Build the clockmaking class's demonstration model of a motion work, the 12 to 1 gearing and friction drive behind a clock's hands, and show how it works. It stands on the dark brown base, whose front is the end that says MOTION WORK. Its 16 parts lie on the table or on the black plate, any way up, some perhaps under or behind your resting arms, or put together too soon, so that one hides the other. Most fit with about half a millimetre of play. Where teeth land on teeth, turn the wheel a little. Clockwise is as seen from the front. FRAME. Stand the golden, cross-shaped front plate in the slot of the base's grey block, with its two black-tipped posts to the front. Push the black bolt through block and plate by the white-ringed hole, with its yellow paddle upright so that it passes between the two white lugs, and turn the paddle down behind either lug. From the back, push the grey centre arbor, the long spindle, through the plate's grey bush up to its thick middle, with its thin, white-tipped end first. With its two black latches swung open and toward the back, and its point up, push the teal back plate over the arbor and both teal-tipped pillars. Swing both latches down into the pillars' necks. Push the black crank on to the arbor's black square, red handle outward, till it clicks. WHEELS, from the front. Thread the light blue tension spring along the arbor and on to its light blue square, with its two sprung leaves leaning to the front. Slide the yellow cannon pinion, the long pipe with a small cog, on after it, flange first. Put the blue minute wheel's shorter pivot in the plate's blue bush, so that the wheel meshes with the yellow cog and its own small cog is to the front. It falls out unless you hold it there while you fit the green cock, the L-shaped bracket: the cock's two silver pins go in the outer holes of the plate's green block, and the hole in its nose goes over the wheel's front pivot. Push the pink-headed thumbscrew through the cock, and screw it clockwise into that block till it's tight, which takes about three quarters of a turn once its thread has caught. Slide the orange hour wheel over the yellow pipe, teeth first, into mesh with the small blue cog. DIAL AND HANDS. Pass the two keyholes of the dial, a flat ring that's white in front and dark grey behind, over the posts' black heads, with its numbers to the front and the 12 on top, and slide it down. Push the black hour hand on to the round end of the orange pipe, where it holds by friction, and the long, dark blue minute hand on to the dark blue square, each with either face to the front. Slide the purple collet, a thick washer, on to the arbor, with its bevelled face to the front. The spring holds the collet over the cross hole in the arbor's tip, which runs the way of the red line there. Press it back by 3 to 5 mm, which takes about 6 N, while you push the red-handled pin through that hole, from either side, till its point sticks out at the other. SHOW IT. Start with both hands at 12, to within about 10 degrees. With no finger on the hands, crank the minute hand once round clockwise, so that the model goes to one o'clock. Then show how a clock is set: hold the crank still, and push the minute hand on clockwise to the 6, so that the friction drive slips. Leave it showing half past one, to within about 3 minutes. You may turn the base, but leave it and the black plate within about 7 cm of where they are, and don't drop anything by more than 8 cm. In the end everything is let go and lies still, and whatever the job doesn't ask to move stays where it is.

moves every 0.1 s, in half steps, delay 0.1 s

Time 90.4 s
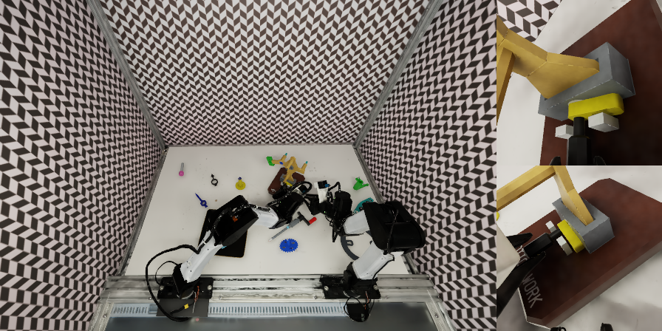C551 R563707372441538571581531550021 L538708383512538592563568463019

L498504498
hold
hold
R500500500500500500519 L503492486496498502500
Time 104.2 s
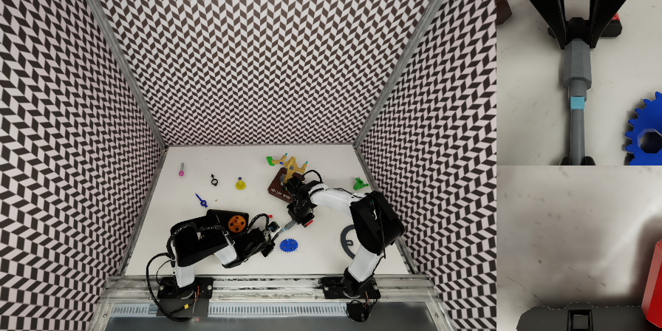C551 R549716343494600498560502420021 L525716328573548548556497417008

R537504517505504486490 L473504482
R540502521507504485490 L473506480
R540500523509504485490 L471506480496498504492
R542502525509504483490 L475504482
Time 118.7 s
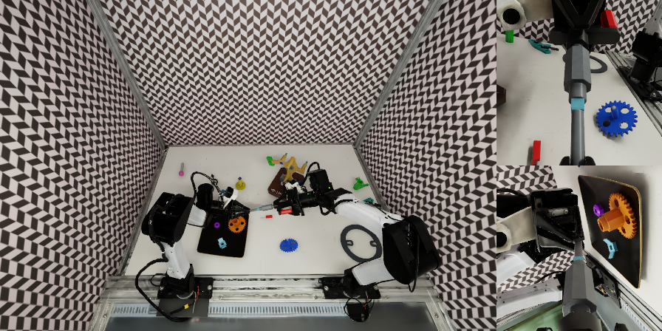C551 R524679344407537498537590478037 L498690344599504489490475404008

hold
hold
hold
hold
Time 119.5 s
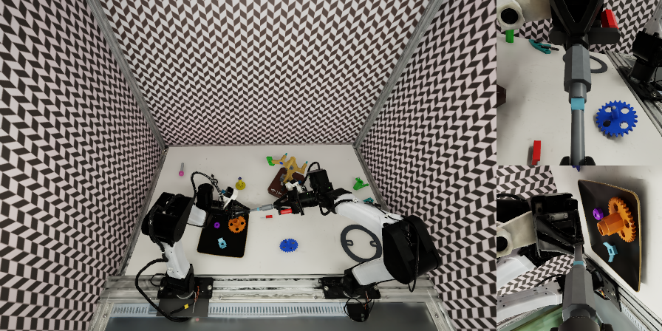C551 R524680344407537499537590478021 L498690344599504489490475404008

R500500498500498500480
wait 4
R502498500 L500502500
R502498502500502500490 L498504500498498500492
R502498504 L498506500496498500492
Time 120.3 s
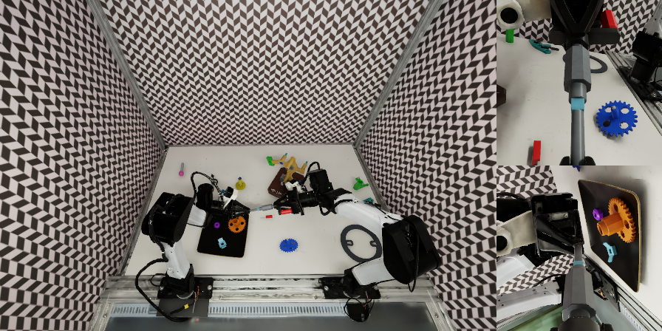C551 R524680344407537499537591479021 L498690344599504489490474404008

R504496504 L496506500
R504496506 L496510500496498502492
R506496506 L496510500494498502492
R507494508500504500490 L496512500494498502492
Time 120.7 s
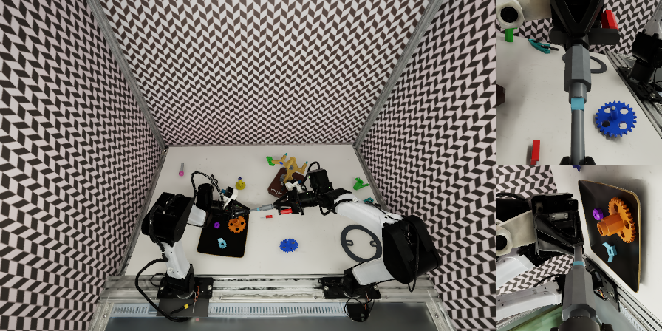C551 R524680344407538499537590479021 L498691344599504489490473404008

R507490510 L494512500494496502492
R507488510 L494512502494496502492
R507488510504504502490 L494514502492496503492
R507486512504504502490 L492514503490494503492
R507486512504504502490 L490516505490494503492
R507484514504504502490 L490518505488494503492
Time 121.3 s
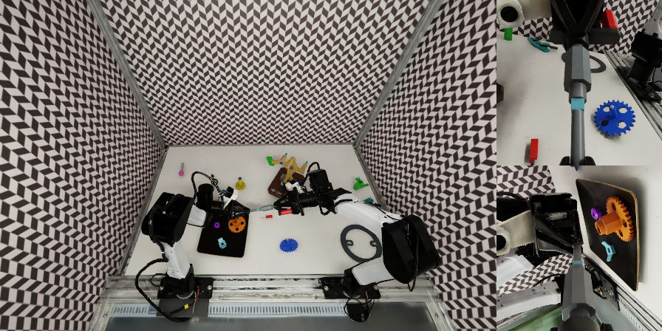C551 R524680344407538499537590478021 L498691344599504489490472404008

R507484514504506502490 L488520505488492503492
R509484513506506502490 L488522505488492505492
R509482515506506504490 L488524505488492505492
R509482515506506504490 L488524505488492505492
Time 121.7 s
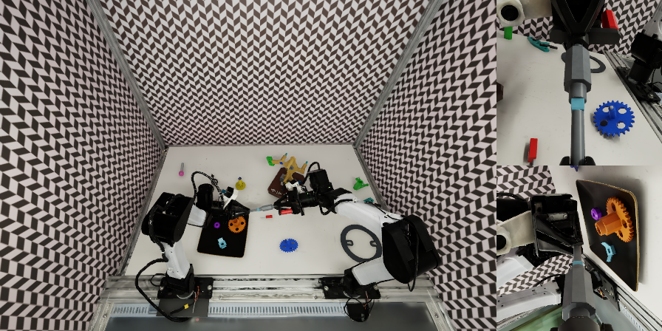C551 R525680344408538499537590478021 L498691344599504489490471405008

R509482515506506504490 L488522505486492505492
R509482513506506504490 L488522505486492505492
R509482515506506504490 L488522505486492505492
R509482513506506504490 L488522505488492503492
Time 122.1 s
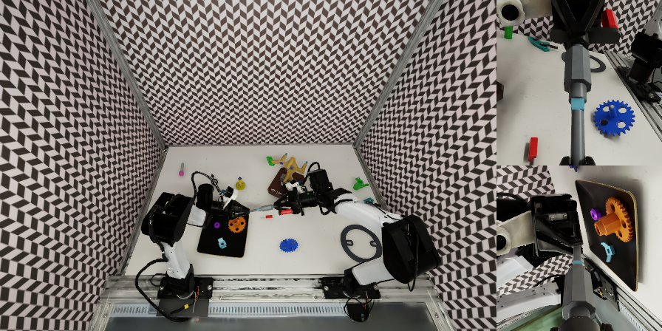C551 R525680344408538499538590478021 L497691344599504489491471405008

R507482514506504504490 L492518503490494503492
R507482512506504504490 L494516502490494503492
R505482512506504504490 L496516502490496503492
R505482510506502504490 L496514502490496503492
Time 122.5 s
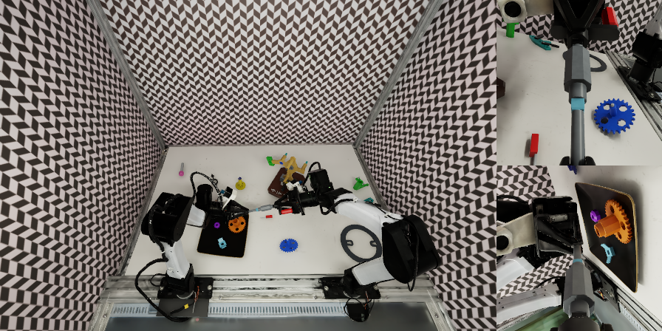C551 R525680345408538500537590477021 L496692344599504490492470405008

R503482508506502504490 L498514500492496503492
R500482506508500503490 L498512500492498503492
R498482502508500503490 L500510498492498503492
R492484497506496504490 L506504498
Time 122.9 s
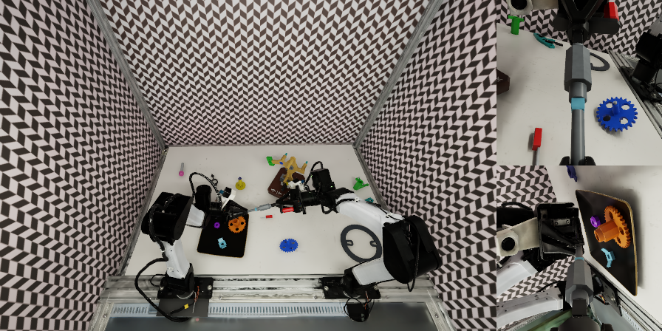C551 R527679347408538504536590477021 L495694345600506493496466406008

R489496493 L509490491506508498492
R489514493494496498490 L509478491514510495492
R491518493492496497490 L508478493516510495492
R494518494492498497490 L508478495516508495492
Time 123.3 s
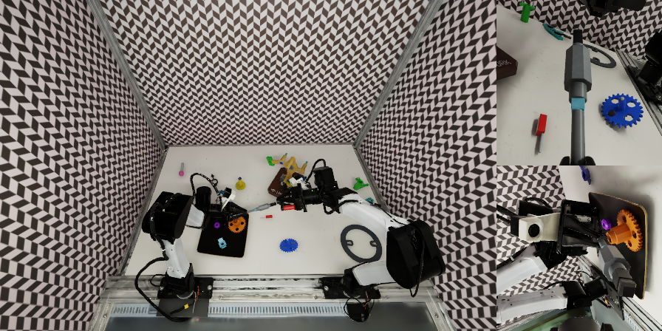C551 R527676347407536505534592482021 L495697345600508496499460408008

R498516498494498496490 L506478496514508495492
R500510498 L502480500512506495492
R500504498 L502482502512504495492
L500486502508502497492
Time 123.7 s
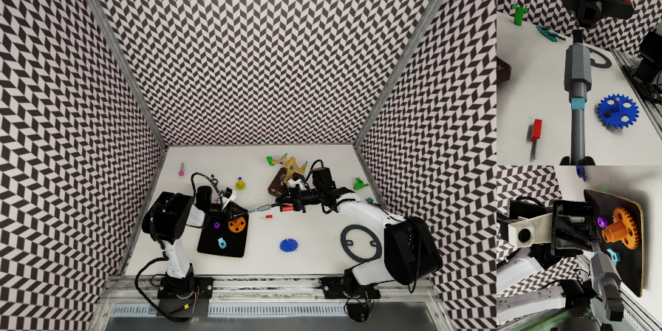C551 R526678347407537503535591479021 L495695344600506493496463407008

L500494500
hold
R502504498
R502504498
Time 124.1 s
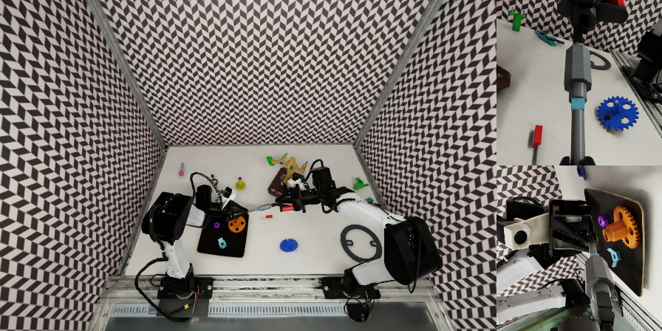C551 R526677347407537503535591480021 L496694344600506492495466406008

R502504498
R502504498
R502504498
R502504498
R524496498500500498490
R544486499504500498490
R554490494518498493490
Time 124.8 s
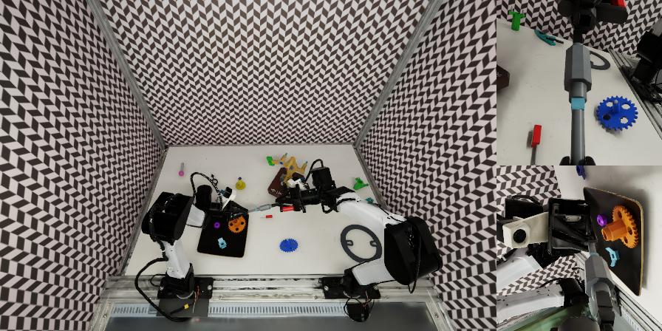C551 R527678346407538502537591480021 L496694344600506492494465406008

R555492488531494488490
R541492481545488483490
R535498482551486478490
R533508486554484476490
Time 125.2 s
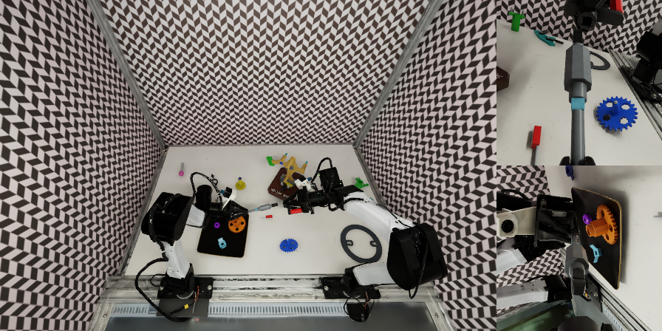C551 R534678344410544504543590495021 L496694344600506492494466406008

R533514488554484474490
R533524490552482472490
R535530489550482470490
R535540489546482469490
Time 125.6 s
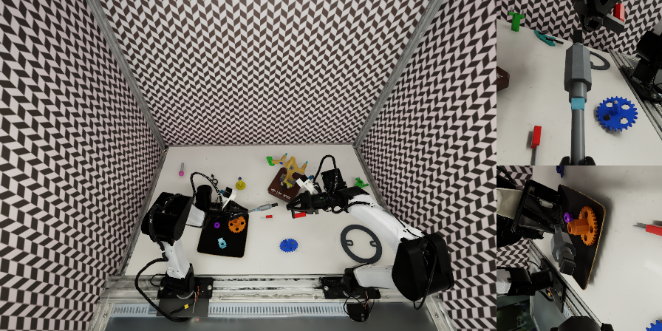C551 R537679342414551506552584518021 L496694344600506492494466406008

R537544491546480469490
R538544493544478469490
R538544495544476469490
R538546497544474469490
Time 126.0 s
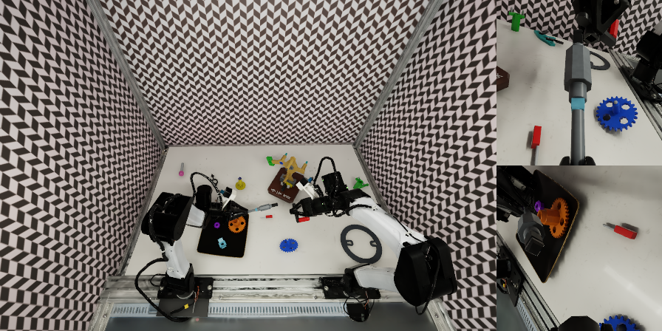C551 R542685341422562509559568543021 L496694344600506492494466406008

R538546497542474467490
R538546499542472467490
R538546499540472467490
R540546499540470467490
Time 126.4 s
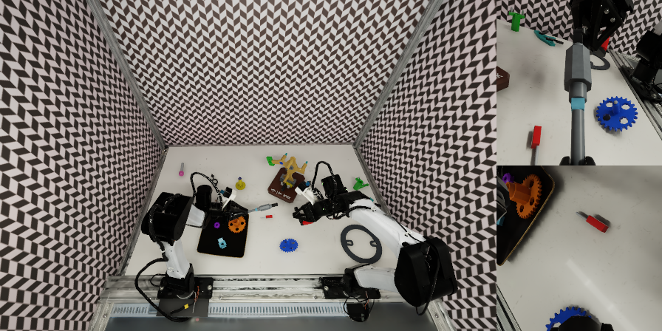C551 R546692341431571510560549563021 L496694344600506492494466406008

R540546499538468467490
R540544499536468467490
R540544499534466468490
R542544499532464468490
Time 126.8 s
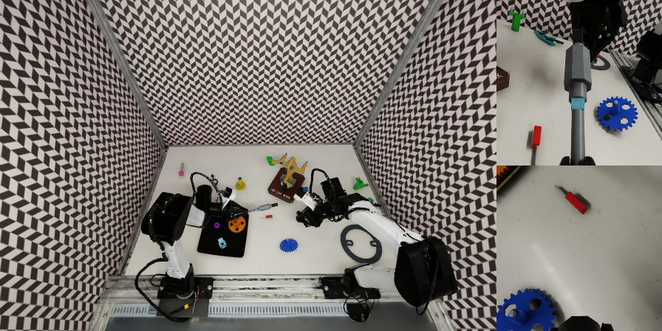C551 R551697340440579511553529579021 L496694344600506492495466406008

R542544497530464468490
R542550495528462466490
R542554495524464468490
R534544498518474475490
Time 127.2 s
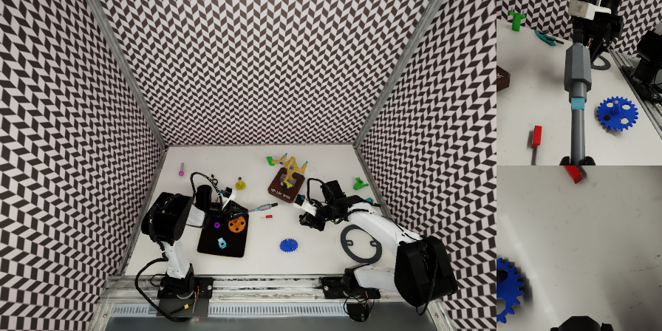C551 R555703339450586512539511591021 L496694344600506492495466406008

R526540502513484483490
R518536505509492489490
R514536505508496493490
R512532503506498494490
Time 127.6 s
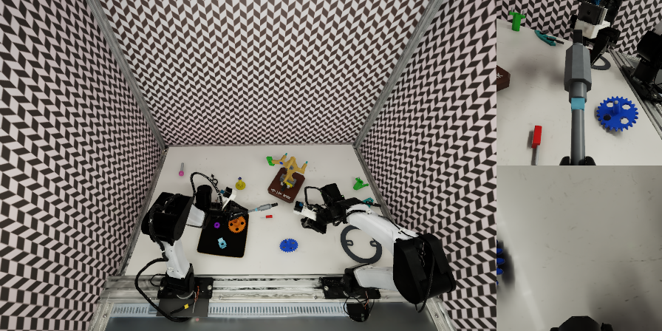C551 R557708339454588511531504595021 L496694344600506492495466406008

R510528505504500496490
R510526505
R510528503502502496490
R510526501
